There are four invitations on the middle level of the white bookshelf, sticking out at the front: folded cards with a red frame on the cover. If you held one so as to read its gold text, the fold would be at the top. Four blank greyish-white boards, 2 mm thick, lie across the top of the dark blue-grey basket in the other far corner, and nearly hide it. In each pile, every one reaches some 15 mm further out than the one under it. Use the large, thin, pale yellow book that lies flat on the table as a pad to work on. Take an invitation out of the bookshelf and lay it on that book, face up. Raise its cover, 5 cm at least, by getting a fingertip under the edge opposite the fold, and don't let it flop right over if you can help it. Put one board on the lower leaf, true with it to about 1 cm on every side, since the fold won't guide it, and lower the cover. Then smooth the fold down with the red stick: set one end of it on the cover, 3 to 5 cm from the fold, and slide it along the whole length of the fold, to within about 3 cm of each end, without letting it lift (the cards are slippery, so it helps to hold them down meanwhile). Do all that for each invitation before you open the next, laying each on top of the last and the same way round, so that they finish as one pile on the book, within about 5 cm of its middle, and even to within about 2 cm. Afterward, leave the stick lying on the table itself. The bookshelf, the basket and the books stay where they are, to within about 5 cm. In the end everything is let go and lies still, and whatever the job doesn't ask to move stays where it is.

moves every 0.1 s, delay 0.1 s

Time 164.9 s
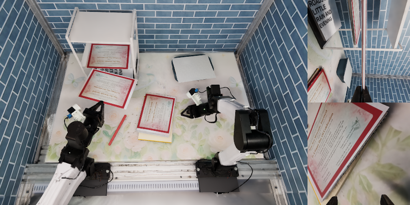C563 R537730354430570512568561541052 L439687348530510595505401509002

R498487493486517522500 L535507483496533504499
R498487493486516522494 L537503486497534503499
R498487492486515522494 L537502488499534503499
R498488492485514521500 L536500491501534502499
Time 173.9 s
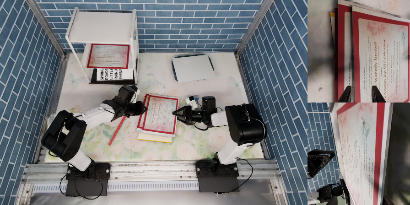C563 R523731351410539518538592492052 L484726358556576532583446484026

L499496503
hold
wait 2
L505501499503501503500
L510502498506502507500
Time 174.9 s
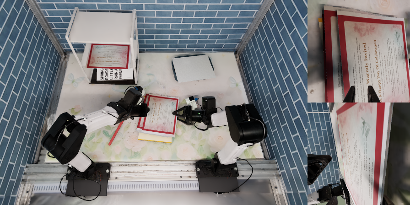C563 R523731351410539518538592492052 L491723356550577540587458473011

L514517499509504523489
L508521499507503522494
L499527500504501517500
L495529500502500512500
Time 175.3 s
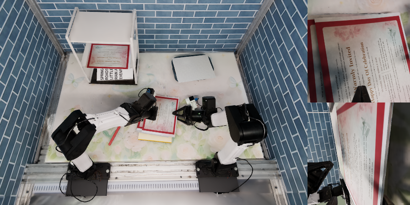C563 R523731351410539518538592492052 L497726355540580544590474466000

L494524500501500508500
L494523499500500506500
L494523496500500505500
L493524494499501504500
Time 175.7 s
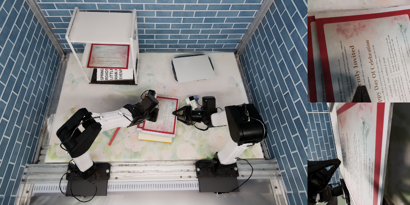C563 R523731351410539518538592492052 L496730356535582546592480466000

L494521494499501504500
L496519495499501503500
L497518496499501503500
L495520495499501503500
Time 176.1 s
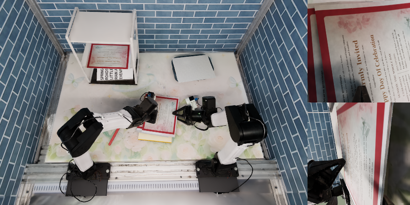C563 R523731351410539518538592492052 L495733355535581547592480466000

L494523493498501504500
L493524492498501505500
L492524491497501506500
L491524491496501507500
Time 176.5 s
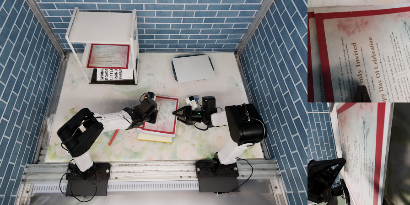C563 R523731351410539518538592492052 L496733356537579549591479465000

L491524491495501507500
L491524491495501507500
L491524490495501507500
L490523490495501508500
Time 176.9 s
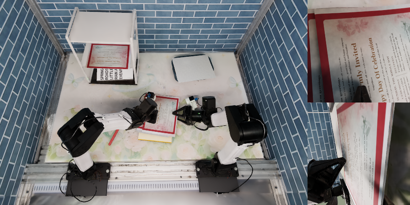C563 R523731351410539518538592492052 L496733356538578549591478465000

L489523489495501508500
L489523489494501508500
L489523489494501507500
L489523489494501507500
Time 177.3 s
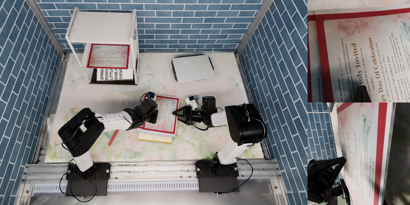C563 R523731351410539518538592492052 L497733356537578550591479465000

L489523489494501507500
L488523488493501508500
L488522488494500507500
L488522488494500507500
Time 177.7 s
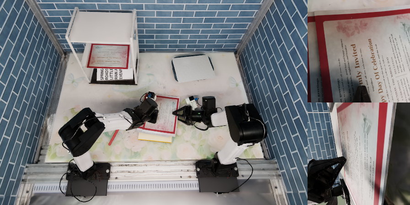C563 R523731351410539518538592492052 L497733357538578550591479464000

R499493500499499497492 L488522488493500507500
R497487500499498494492 L488522488493500507500
R494477501498498489485 L488522488493501507500
R491471501498497484489 L488522488493501507500
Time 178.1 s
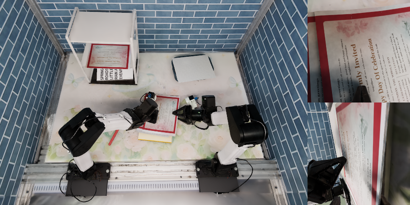C563 R523729352410541517540591491042 L497733357538577551591479464000

R491474499496498479488 L488522488493501507500
R492480497494500475494 L488522488493501507500
R495485495493502473494 L488522487492501508500
R496486495493502473500 L487523486492501508500
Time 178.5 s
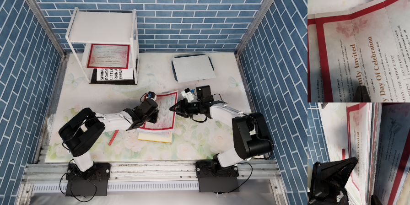C563 R517719354421560513559580492027 L497732357538577552591479464000

R497487495493502473500 L487523486492501508500
R498487496494502474500 L487523486492501508500
R499490496495503477493 L487523486492501508500
R502495496494504480493 L487523486492501508500
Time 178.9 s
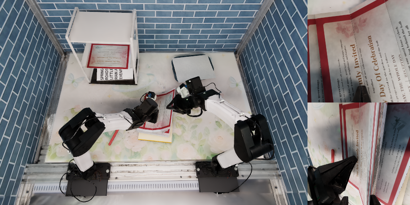C563 R514714354435575510575566491024 L497733357538577552591479464000

R506503495494505485488 L488522486492501507500
R509507495494505489491 L488522486492501507500
R509507495496504492500 L488522486492501507500
R506504497497503495500 L488522486492501507500
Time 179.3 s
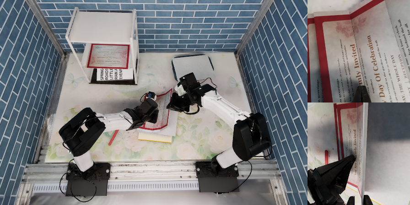C563 R514713353445583509582556489011 L497733357538577552591479465000

R503501499498503497500 L488522486492501507500
R502500499499502497500 L487522486492501507500
L488522486492501507500
L488522486492501507500
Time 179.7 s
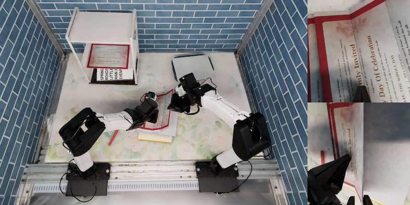C563 R515714353447585508584553487011 L497733357538577552591479465000

L487522486492501507500
L487522486492501507500
L487522486492501507500
L488522486492501507500
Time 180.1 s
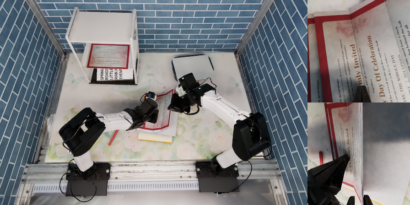C563 R515714353449585508584552486011 L497733357538577552591479465000

L488522486492501507500
L487522486492501507500
R501501500501500503490 L487522486492501507500
R503502499501500505490 L487522486492501507500
R503502499501500505500 L488522486492501507500
R501502498500500505500 L487522486492501507500
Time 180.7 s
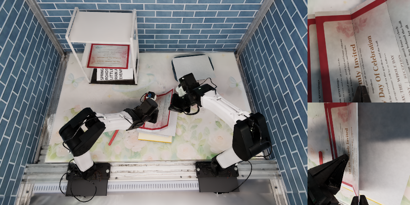C563 R516715353449585508584552486002 L497733357537577552591480465000

R501500498501500509500 L488522486492501507500
R503500498502500514500 L488522486492501507500
R505502497503500520500 L488522486492501507500
R506502497504500525500 L488522486492501507500
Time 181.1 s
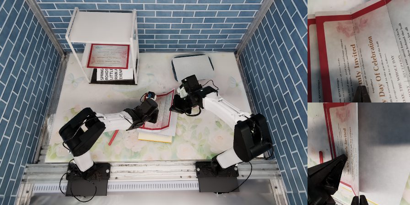C563 R517716352443581510580558486002 L497733357537577552591480465000

R506501497504499527500 L488522485492501507500
R505499498505499528500 L488522485492501507500
R503496498504499526500 L486510486492502508500
R501493498504500523500 L484498486493502509500
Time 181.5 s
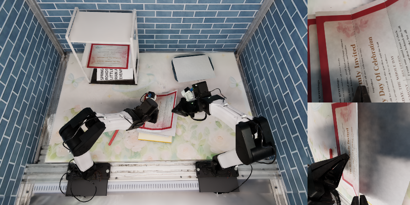C563 R520719352428568512567573488002 L497733357537577552591479465000

R499489497500502515500 L481483485495502511514
R499487495497504508500 L480470485498503511505
R499487495497503505500 L485470490500502507500
R498484494495504498500 L489467486510502505500
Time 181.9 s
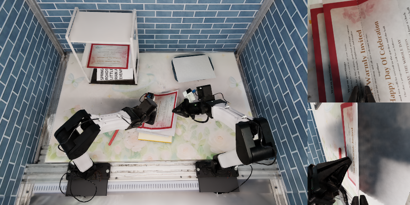C563 R520717352421559514558580487002 L491731352529584546592488463002

R496482493493505491500 L492463480519502502506
R491477494493505485500 L491460473526502503508
R490475495494504481500 L490457476530500503507
R491480496493504480500 L492455483532497504506
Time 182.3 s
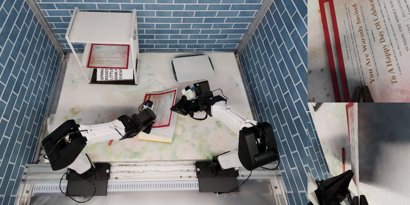C563 R515709352427567514565574484002 L487726340525579556590503456007

R494485496493504479500 L492456486532495504505
R494491498493503481500 L495455486531493506508
R494496499494503484500 L495456485530491507506
R493496501496501489500 L502455485529490509512
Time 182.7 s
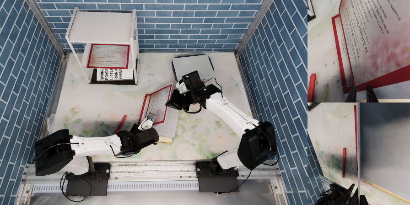C563 R509701353439578513576562483002 L487719330519564574586526456016

R490494503498500492500 L509453487528489510509
R494496503499500495500 L507461496521489506505
R498500501499501497500 L506465498517490505511
R504504500 L505468499515491504511
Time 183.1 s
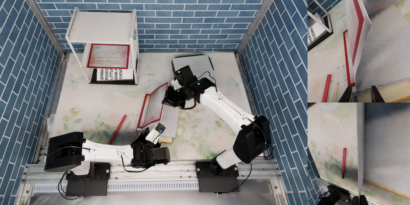C563 R506698353443581511579559484002 L491713325510551585583543464027

R504504500 L512469497513492504506
R503504500 L512472496512494503500
R502503500 L507474498510495502500
R502503500 L503476499509496501506
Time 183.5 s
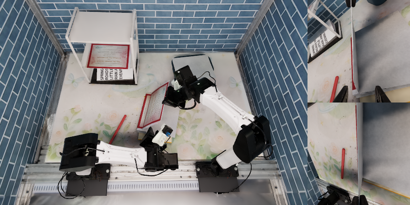C563 R506699353444582512580557483002 L496709324502544590581552473035

R502503500 L504477499508496500506
R502503500 L506478499507497500500
R502503500 L507479499507497500500
R501503500 L506479499507498500500
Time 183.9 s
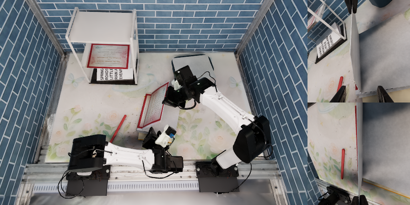C563 R506699353444582512580557483002 L498707323497540591579557477040

R501503499 L507479499507498500500
R501503499 L504481500506498499500
L502482501505499498500
L500483501505499497500
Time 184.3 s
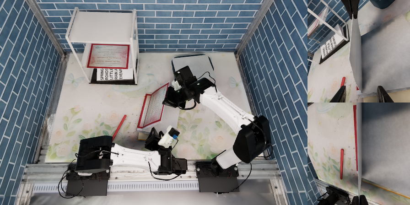C563 R507700353445582511581557482002 L499706322494538592577560480040

L501483501505500497500
L502484501504500496500
L503484502504500496500
L503486502503500496500
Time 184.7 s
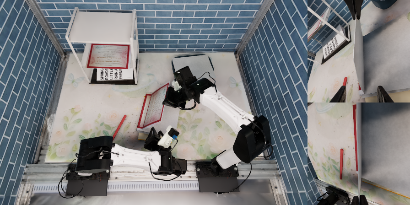C563 R507700353445582511580557482002 L499704322494536593578560481040

L502488501502500497500
L501492500
L500494500
L500496500
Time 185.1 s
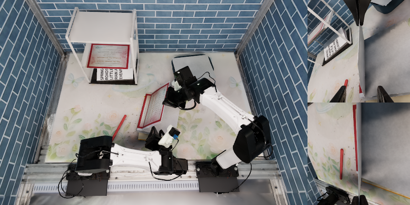C563 R507700353445582511580557482002 L500702322495534594578560483040

L500497500
hold
hold
hold
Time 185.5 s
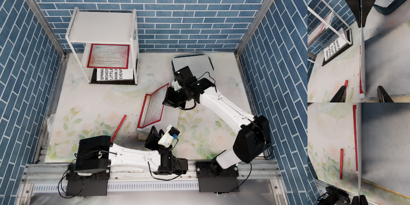C563 R507700353445582511580557482002 L500701322495534594579559483040

hold
R502499499 L501504508500500500495
R505500499 L502507516500500500495
R505500498 L502511523500500500490
R504499498 L501513528500500500492
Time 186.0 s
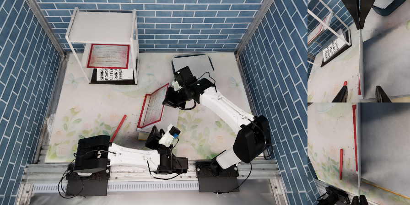C563 R507700353445583511580556482002 L500702324496535594579558482035

R502497498 L502511521500500500468
R502496498 L504507511500501499472
R502496498 L505504505500501499490
R502496497 L502503503
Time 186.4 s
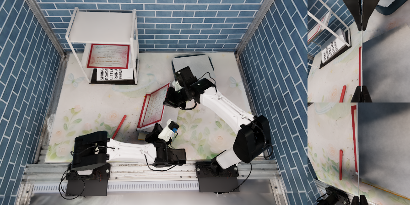C563 R508701354445582512580557482002 L500704329496535594579558482002

R501497497 L501503503
R501497497 L500504503
R500497497 L500504503
R500498497 L499504502
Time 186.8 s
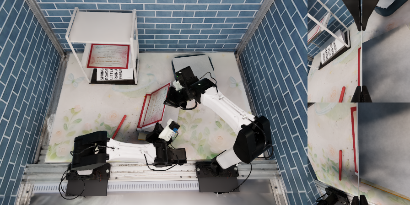C563 R508700354445582512580557482002 L501704330496535594579558482002

R499498497500499501520 L499503501
R499498497499499501520 L498503501
R499499498499499501514 L498503501
L499503500
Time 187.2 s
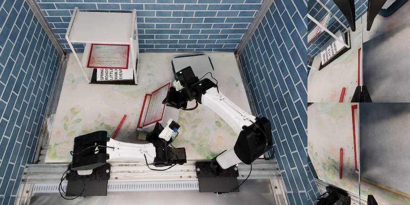C563 R508699352444582511580557482020 L501704330496534594579559482002

R500502503 L500503500
R500501504 L500503499
R503496503 L500503499
R507491502 L500502499
R511484500501500499508 L500502499
R514476500502500500508 L500502499
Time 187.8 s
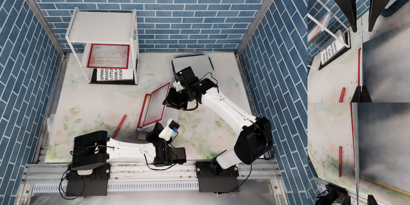C563 R509700352444583509580556481022 L501704330496534594579558482002

R521479508505507502507 L500502499
R527487514507513504500 L500502499
R532498519507518505505 L500502500
R534506523507522505500 L500502500
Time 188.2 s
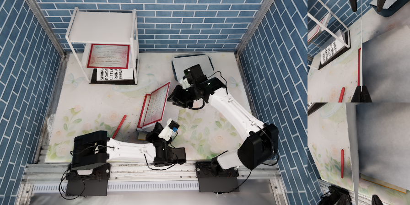C563 R517695353443580518577559477032 L501704330496534594580558482002

R534506528508524506506
R534503531510526507500
R535501533511526507505
R536500533512527507500
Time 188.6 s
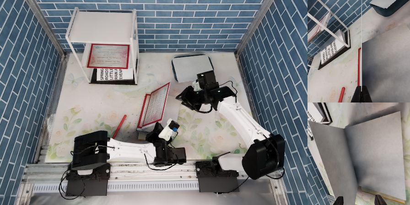C563 R528699359445576534566565462039 L501705330496534594580558482002

R537499533512527507500
R538499533512527507500
R538498533513527507500
R539498532513527506500
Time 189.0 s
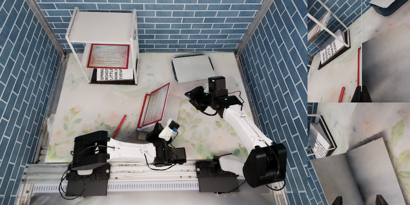C563 R540702365451570552551572452040 L501705330496535594579558482002

R541497531513527506500
R543495531513528507500
R544495530514528507500
R542494527514526506500
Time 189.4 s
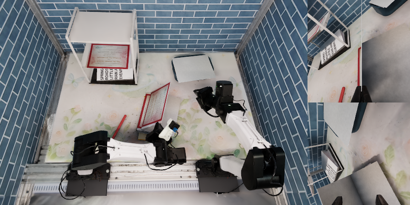C563 R550705370461564566536577447040 L501705330496535594579558482002

R532491523512520505500
R529488521512518504500
R526489519511517503500
R526494516509516503500
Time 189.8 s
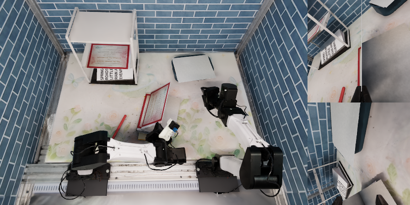C563 R558706375470557577523582448040 L501705330496535594579558482002

R524495514508515503500
R520495512507512502500
R518496511506510501500
R517498510505510501500
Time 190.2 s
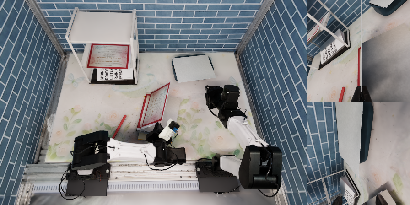C563 R563705377477552582515585450040 L501705330496535594579558482002

R518499510504510501500
R518501509504510501500
R518501509504510501500
R516500507504509501500
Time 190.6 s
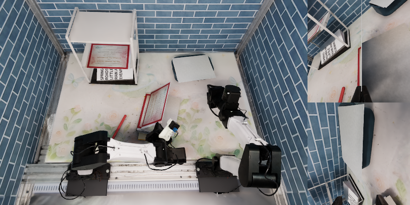C563 R566705378480550584511587451040 L501705330496535594579558482002

R513499507503507501500
R511498506503506500500
R509499506502505500500
R508499505502505500500
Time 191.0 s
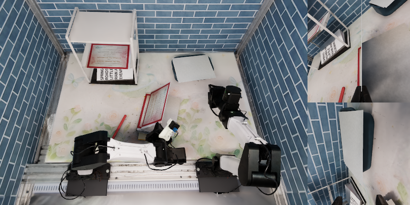C563 R567705379482549585509587452040 L501705330496535594579558482002

R508499505502505499500
R507499504502504499500
R506499503501503499500
R503500501
